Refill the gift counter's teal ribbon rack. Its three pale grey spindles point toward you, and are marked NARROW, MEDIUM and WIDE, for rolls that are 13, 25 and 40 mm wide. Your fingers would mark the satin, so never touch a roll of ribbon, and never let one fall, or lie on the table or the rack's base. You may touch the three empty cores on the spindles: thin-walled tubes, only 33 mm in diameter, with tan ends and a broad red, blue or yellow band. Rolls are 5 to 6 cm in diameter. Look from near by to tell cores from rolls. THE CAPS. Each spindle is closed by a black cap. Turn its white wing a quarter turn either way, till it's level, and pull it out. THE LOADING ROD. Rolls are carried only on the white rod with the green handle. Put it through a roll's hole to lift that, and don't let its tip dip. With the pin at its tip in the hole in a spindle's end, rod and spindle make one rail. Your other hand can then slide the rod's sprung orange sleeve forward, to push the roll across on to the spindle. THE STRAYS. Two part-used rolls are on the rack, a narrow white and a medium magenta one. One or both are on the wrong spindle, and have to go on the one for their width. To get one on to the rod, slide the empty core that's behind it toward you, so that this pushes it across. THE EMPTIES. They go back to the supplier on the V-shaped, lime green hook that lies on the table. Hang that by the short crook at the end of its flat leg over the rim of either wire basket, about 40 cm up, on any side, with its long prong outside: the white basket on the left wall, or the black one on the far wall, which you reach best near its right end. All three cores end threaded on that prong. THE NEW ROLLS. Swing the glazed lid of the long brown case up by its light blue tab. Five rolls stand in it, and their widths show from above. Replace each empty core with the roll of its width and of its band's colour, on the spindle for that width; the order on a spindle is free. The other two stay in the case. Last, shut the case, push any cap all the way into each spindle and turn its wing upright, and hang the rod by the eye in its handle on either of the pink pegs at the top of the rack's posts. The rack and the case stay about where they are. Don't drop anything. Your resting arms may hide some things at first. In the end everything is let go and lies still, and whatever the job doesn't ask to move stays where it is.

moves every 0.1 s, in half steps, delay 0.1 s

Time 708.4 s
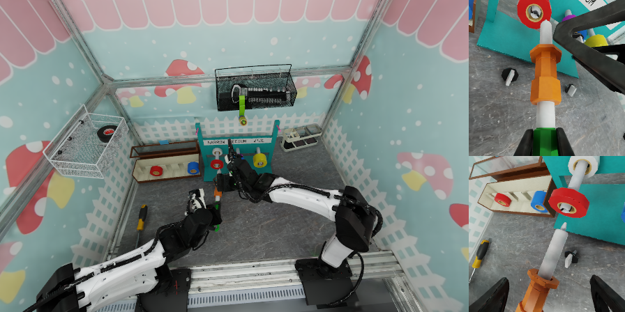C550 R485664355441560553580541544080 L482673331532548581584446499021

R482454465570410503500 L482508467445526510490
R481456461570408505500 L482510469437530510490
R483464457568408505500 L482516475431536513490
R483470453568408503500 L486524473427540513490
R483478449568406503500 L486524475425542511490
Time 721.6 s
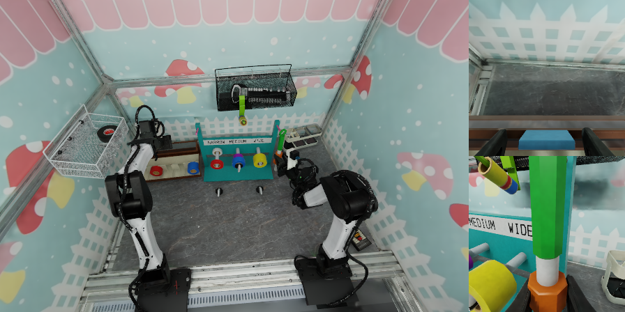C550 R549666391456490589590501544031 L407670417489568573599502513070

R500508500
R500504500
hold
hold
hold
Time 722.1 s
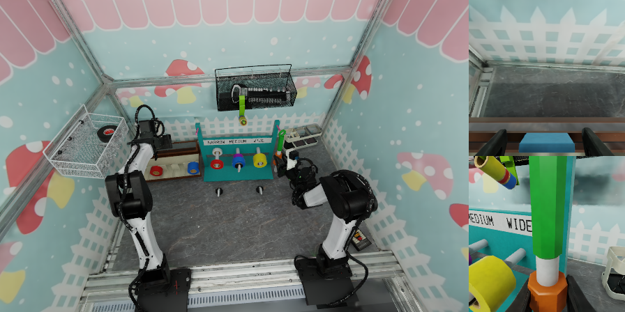C550 R549667391456493590590502544031 L407670417489567573599502513070

hold
R498498502 L500500500500500500470
R496498506 L500500500500500500470
R495498510 L500500500500500500484
R493498512
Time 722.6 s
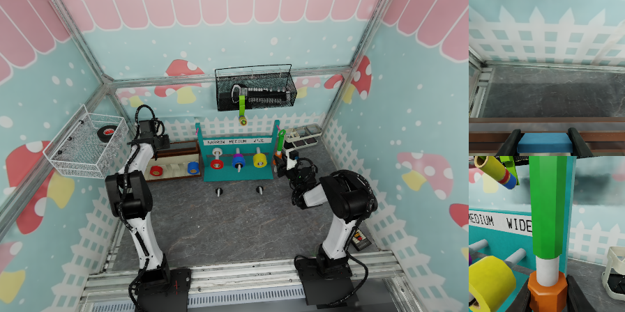C550 R549667392456493590590502544031 L408670418490567573599502513044

R495500512
R493502512
R495502508 L501484492506498502500
R498502506 L501468482514498503500
R500504502 L502470474516498503500
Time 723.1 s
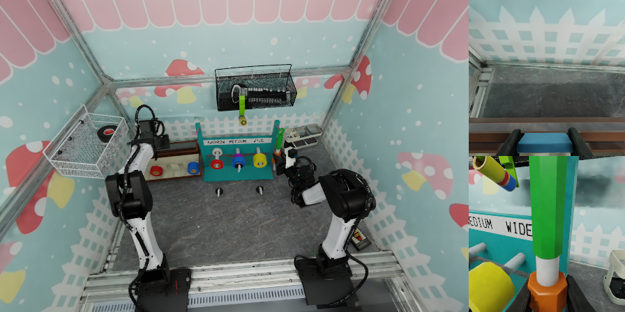C550 R548667393456492590590502544031 L408670417489566574599502513044

L500474466514498503500
L503476462512500503500
L503480458510500503500
L505482454510500503500
L507484452508500503500
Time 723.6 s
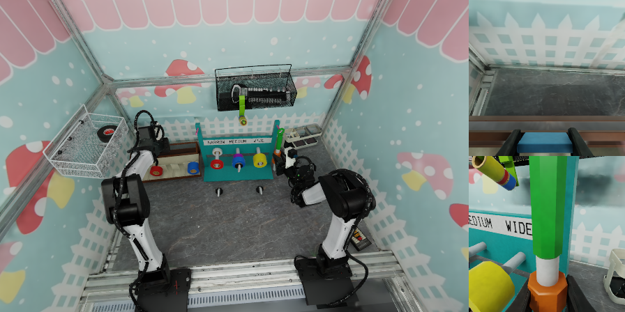C550 R548667393456492590590502544031 L408669413488560579599502513044

L510488449510502503500
L510490447512502503500
L510496441514502503500
L510500439514502503500
L510506437516504505500
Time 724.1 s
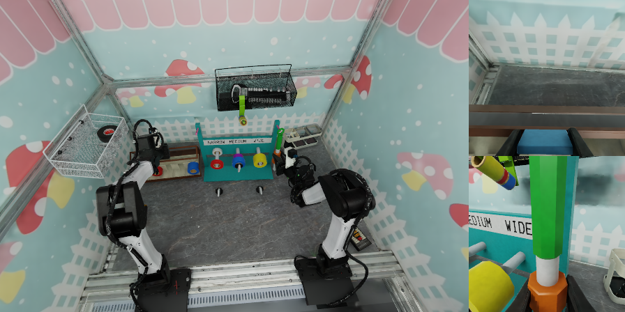C550 R548667394456493590590502544031 L409669405487553584599501515044

L510510439516504505500
L508514440516504507500
L508518444516504507500
L508524446516504507500
L508528448516504507500
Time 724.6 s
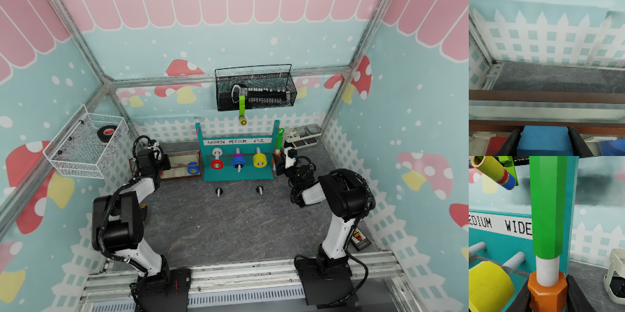C550 R548667394456493590590502544031 L410673394486544589599500516044

L507534450516504507500
L507540450514504507500
L507544454514504507500
L507546458512504507500
L504542468514502507500
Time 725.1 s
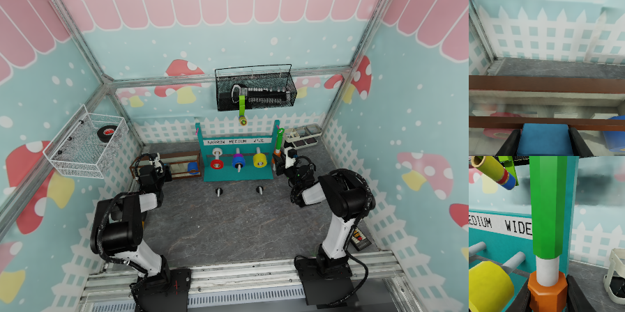C550 R548667394456493590590502544031 L412680386486535593599499515044

L504546470510502507500
L506552470504502506500
L506558470496502506500
L506552474490502503500
L503546478488502503500
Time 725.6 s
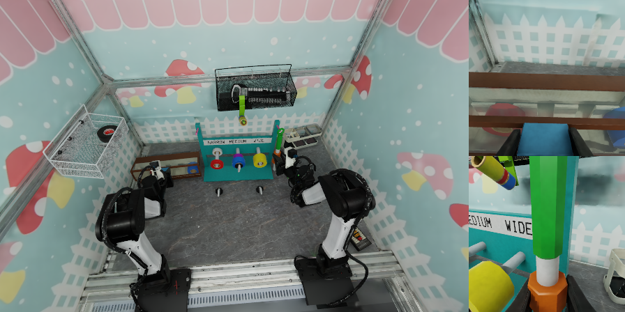C550 R548667394456493590590502544031 L412685383485524596599499515044

L503544480486502503500
L503542480486502503500
L503540482484502503500
L503540482484502503500
L503538482486502503500
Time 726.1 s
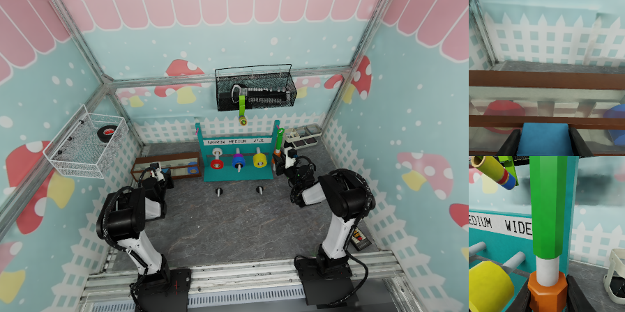C550 R548667394456493590590502544031 L412686382485523596599499515044

L503534484486502503500
L503518492492502501500
hold
hold
R498500506
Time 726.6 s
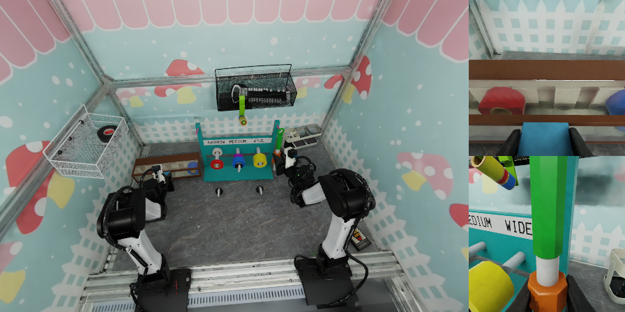C550 R548667394456493590590502544031 L412691380486529595599502514044

R495500510502502498490
R493500514
R491500513
R493502516
R495506518
R497516520
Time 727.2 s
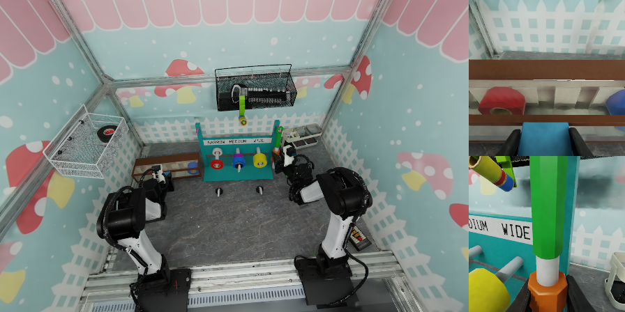C550 R547667397457491590590501543031 L412691380486529595599502514044

R501520518
R503520516
R505514516
R501510508
R500508504
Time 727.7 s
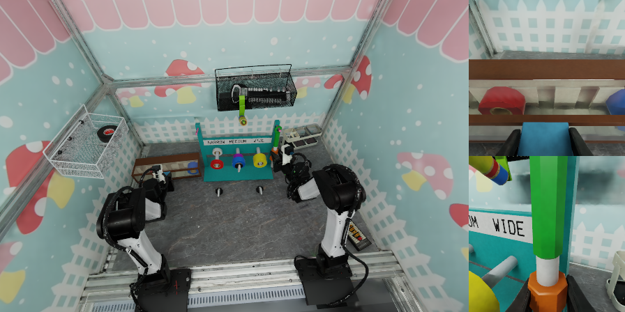C550 R546669400457492590590502543031 L412691380486529595599502514044

R500508498
R500508498
R500508498
R500508498
R500508498
R500506498
R500506498
R498504498
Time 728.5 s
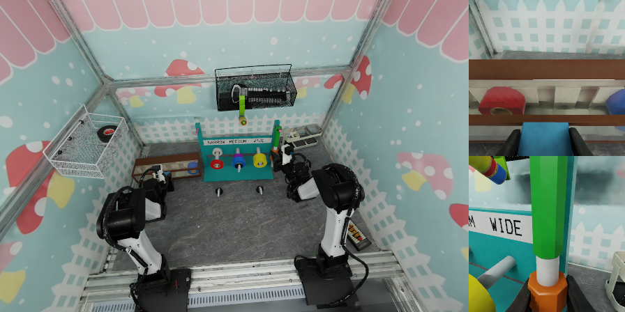C550 R547670401458491590590501543031 L412691380486529595599502514044

R498504498
R498504498
R498504498
R498504498
R498504498
R498504498
R498504498
R498504498498498500516 L500500498500500500519
R498504498498498500516 L500500498500500500519
R498504498498498500515 L498490504504500500512
R502510500 L495464520516500501500
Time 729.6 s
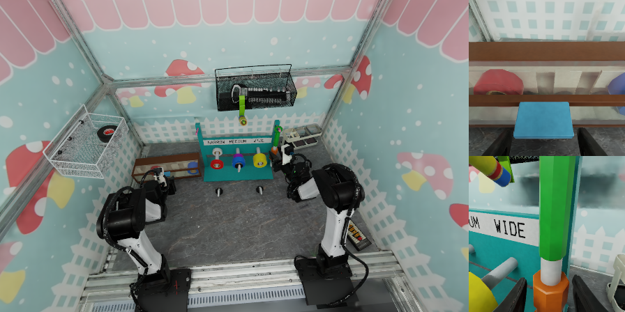C550 R546669400456490589590500545045 L413696378486536592599502514062

R506514502494504500500 L495458522518498501500
R506514502494504502500 L495460522518498501500
R513504483496502502500 L496456500516498501500
R523496463500502502500 L500458474512498501500
R534500444498502502500 L514472447504498498500
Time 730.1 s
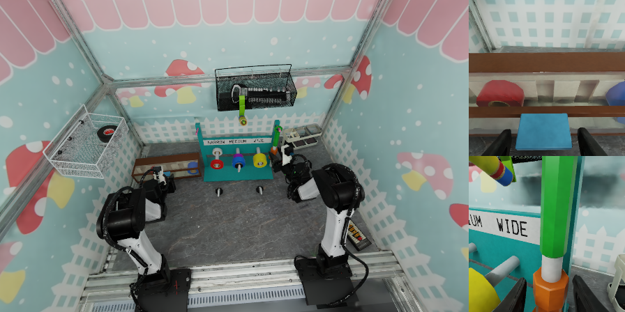C550 R546669400455490589589500545045 L413693379486532594599503513062

R538492436502502502500 L527486430496498496500
R540506437492506497500 L562504440487500491500
R538528438480508495500 L590518450477502486500
R529560426459514489500 L621528456471506486500
R522590413443522482500 L628538451465502488500
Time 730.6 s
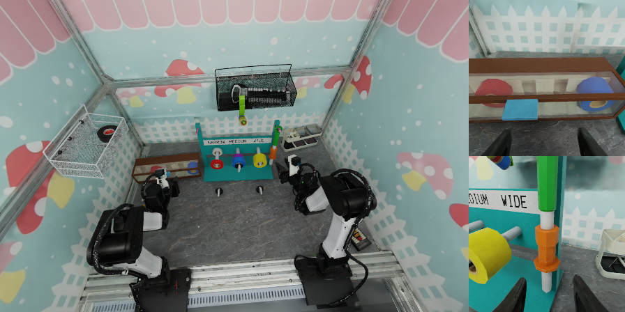C550 R554676386459501591591502541045 L425684370492530595600500509062

R493608399431526477500 L626552444462500491500
R463620391428528475500 L620558444462498495500
R441616398431528477500 L610560443466498502500
R442610406437530478500 L608554447472498504500
R455594427449530479500 L597548454478498506500
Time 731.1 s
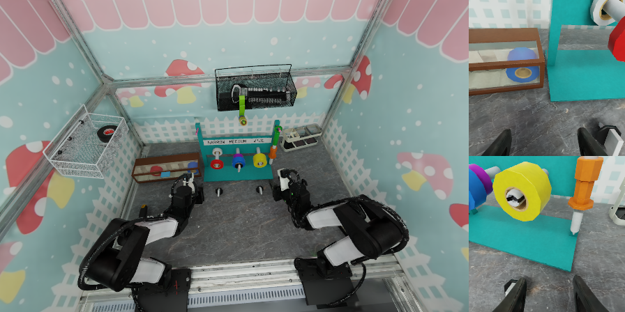C550 R543689366465535587593504536045 L456689362506545589600496496062

R463566447463528481500 L587550460481498509500
R476536470479524489500 L564554466483496513500
R483528481485520491500 L552550469487496513500
R501522490488516493500 L532540478491494511500
R508514497492514495500 L519532483493494510500
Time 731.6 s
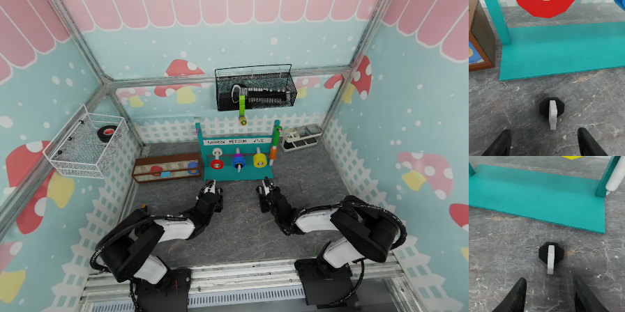C550 R532698356474554580595502530045 L477696355511552585599498488062

R512508501496510498500 L501522490495492508500
R508504503498508498500 L492516493495492508500
R506502502500508498500 L488514495495492508500
R506502502500508498500 L488514495495494508500
L488514495495494508500
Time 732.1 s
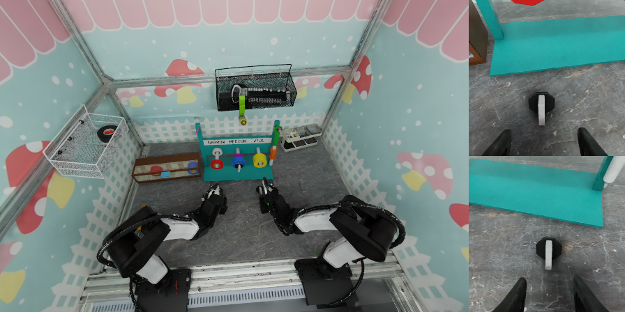C550 R533699355477556580596501526045 L480697354510553584599499488062

L488516495495494508500
L490514495496496506500
L494510496498496504500
L496504498
hold
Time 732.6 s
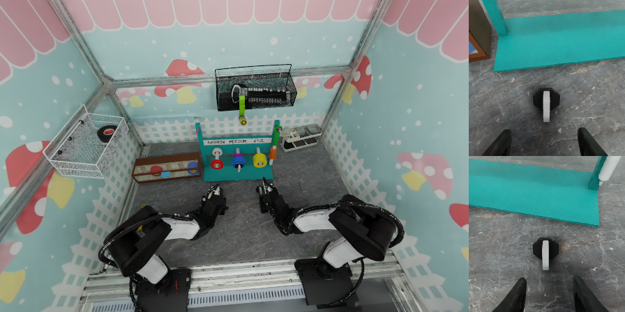C550 R533699356480556581597501524045 L478699353507555583600502491062

hold
hold
hold
R493506516 L505508514
R486514529502500502500 L508516529
R485522541 L509522541
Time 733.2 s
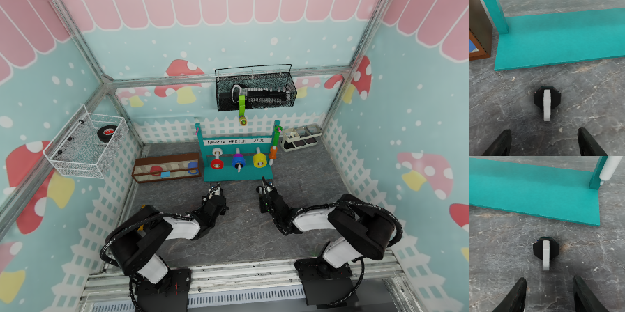C550 R533700356480556580597500524045 L479700354506555583600503491062

R485520545 L509518547
R489512543504498504500 L509512543504502494500
R487506539504498504500 L512510537504504494500
R488498525504496504500 L510502525504506496500
R493496516504496504500 L509496515504506496500
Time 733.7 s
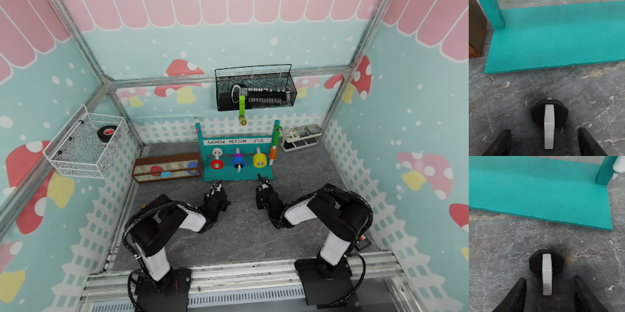C550 R531706363482557580598500522045 L478706360503557582600504494062

R495494508504494502500 L509490509504506496500
R498496506504496502500 L510490507504506496500
R500498506 L510492507502506496500
R500498504 L508492507502506498500
L506494504
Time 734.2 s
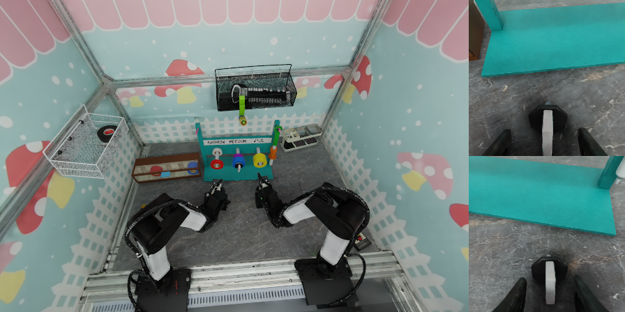C550 R530706364481556581597500522045 L479706361504556583600503493062

L504496504
L504496502
R502504498
R504504496
R504504496
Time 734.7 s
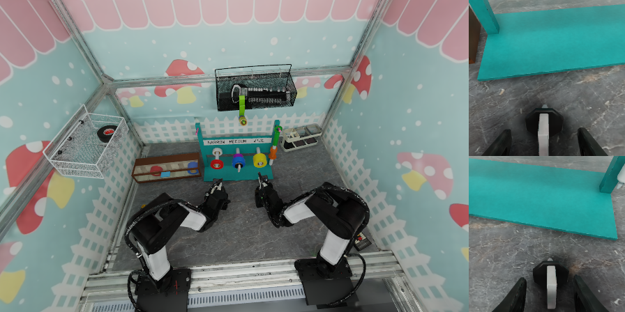C550 R530705364480555581597501524045 L480706362506555583600502491062

R504504496
hold
hold
hold
R502500500498500500460 L498500500500500500460
R500500500498500500460 L498500500500500500460
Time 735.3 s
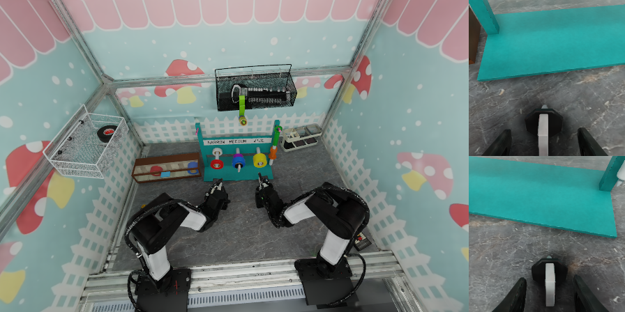C550 R530705364480555581597501524045 L480706362506555583600502491062

R500500500498500500475 L498500500500500500460
R500500500500500500493 L500500500500500500477
R500500498500500500493 L500500500500500500489
R500500498500500500493 L500500500500500500494
L500500500500500500494
